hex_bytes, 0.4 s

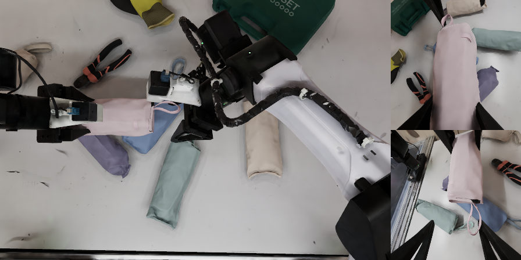R -37 612 153, -67 69 -25, -7 28 96, 77. L -207 620 161, 62 77 15, -1 19 -98, 50. Camera 737, 0 98 21, 100 0 0

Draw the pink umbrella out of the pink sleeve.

8D47F98DA7F77F880E34C7FF7FC804800800800E60
